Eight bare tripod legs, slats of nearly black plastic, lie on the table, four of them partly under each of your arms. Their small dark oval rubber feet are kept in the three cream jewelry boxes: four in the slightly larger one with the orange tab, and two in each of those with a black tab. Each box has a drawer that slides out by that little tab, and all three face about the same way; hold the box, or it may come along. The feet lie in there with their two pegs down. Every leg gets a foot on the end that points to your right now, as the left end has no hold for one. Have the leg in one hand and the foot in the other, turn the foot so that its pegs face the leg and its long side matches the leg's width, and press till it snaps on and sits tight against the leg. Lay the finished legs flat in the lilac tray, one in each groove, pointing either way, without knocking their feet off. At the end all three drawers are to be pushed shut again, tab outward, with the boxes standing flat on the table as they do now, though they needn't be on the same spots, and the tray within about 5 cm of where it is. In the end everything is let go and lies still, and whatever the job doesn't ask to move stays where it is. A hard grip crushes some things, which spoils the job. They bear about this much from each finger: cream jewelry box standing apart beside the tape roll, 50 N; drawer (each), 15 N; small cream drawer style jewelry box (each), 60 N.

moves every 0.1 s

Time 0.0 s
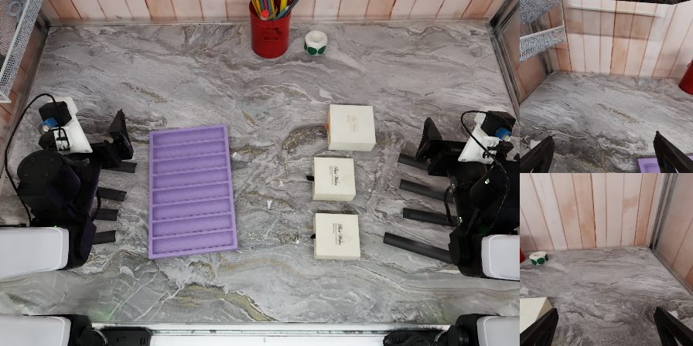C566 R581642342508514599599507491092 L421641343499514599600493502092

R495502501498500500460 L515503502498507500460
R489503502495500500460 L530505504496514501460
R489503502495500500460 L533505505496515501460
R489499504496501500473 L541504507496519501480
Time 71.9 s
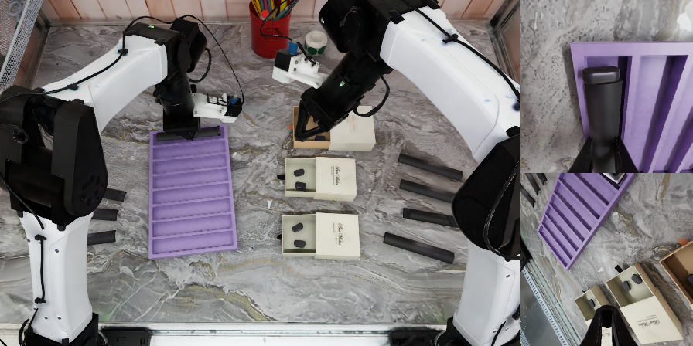C566 R507639325449584480561551560010 L459671346501600495512495401020

R488467489490514514490
R489470490490513511490
R491471492490512509490 L500500502
R492472491490511507490
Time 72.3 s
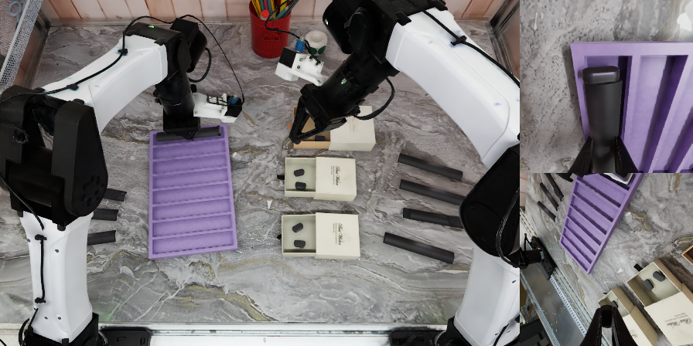C566 R504635323442578477565562545010 L459671346501600495512495401020

R494473492493508507490
R495473492493507506490
R495472492494507506490
R495471491493508506490
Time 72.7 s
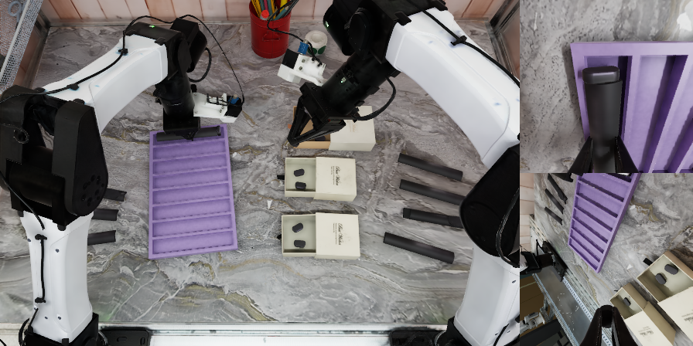C566 R504633321440575473567566534010 L459671346501600495512495401020

R494470491493508506490
R494471492495507507490
R495472494498505507490
R496474496500503506490
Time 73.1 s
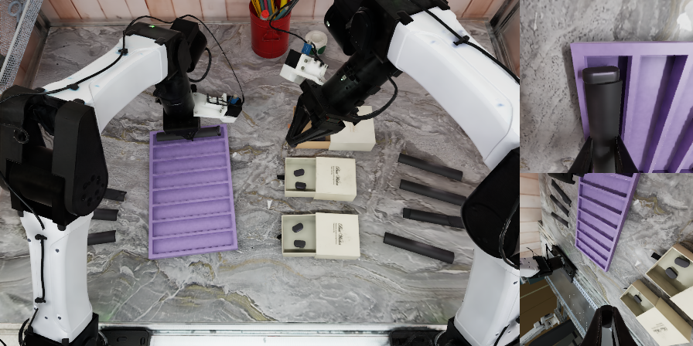C566 R503631321438573472569568525010 L459671346501600495512495401020

R497477496501502506490
R497479497502501506490
R498479497502500506490
R498482497502500505490
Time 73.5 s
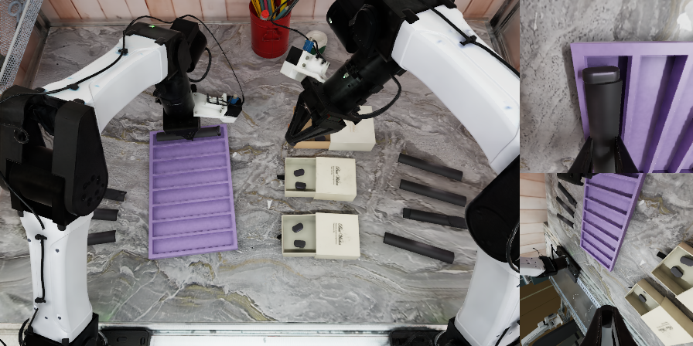C566 R502628320435571473567570524010 L459671346501600495512495401020

R499488499502500503490
R499494501
R500498502
R500499502
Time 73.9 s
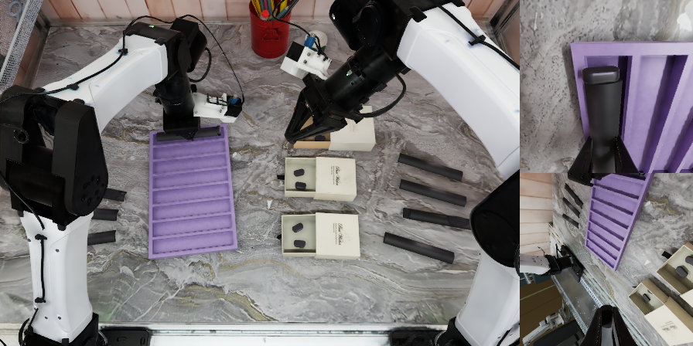C566 R502625319434570474566571525010 L459671346501600495512495401020

hold
hold
hold
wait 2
L500499500500500500514
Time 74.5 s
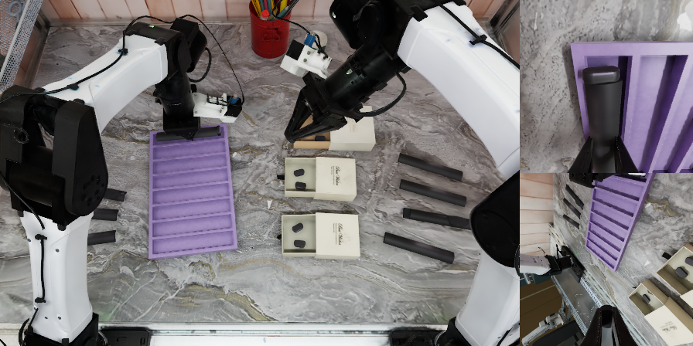C566 R502625320434570474566571525010 L459671346501600495512495401020

L500498500500500500508
L500497500500500500506
L500496499
L501484498
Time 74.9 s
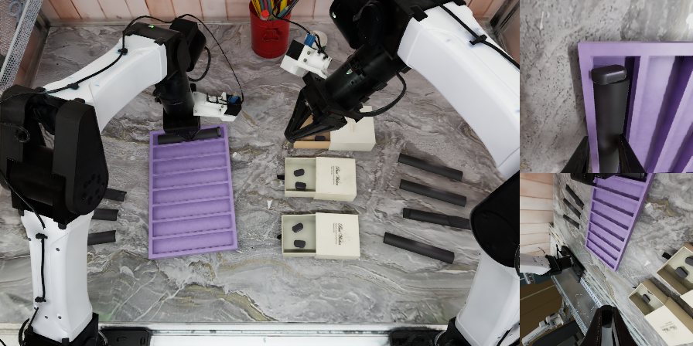C566 R502625320434570474566571525010 L459672347502600496513496401028

L501473498
L490467489500503500500
L479467477498505500500
L474470470497506501500
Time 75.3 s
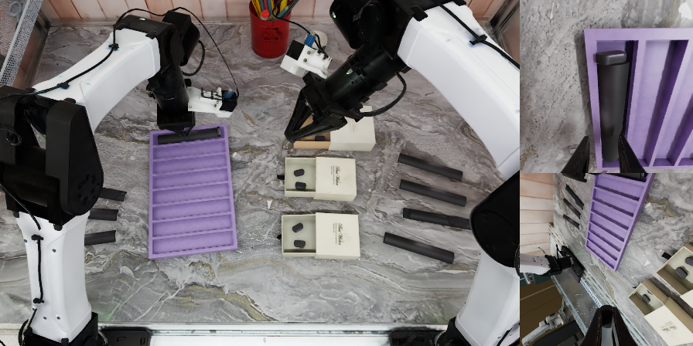C566 R502625320434570474566571525010 L455668347502600495512495401028

L471471468499508500500
L471476468501509500500
L468484465501511500500
L476486475503509499500
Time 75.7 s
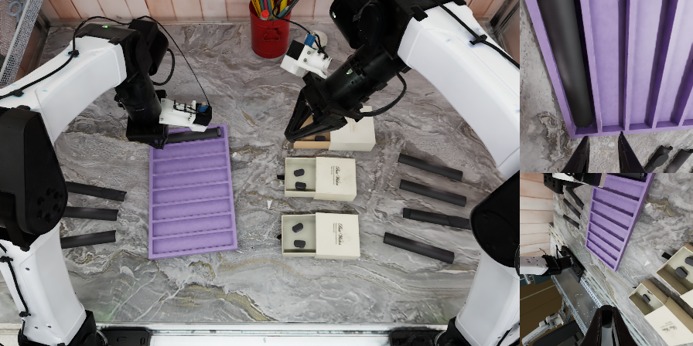C566 R502625320434570474566571525010 L444665337501600492507492401028

L476487478504510499500
L476487478504511499500
L471489472503512499500
L477487478503510499500
